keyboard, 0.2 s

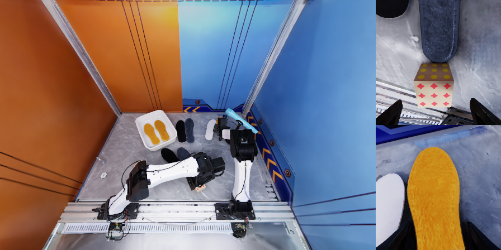R 273 775 627, 24 66 71, 95 0 -32, 69. L 61 703 189, 0 100 -1, 90 1 43, 89. Camera 788, 0 76 65, 100 1 0

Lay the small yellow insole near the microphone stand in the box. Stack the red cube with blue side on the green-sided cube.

R> x1 L> a1 f19 s4
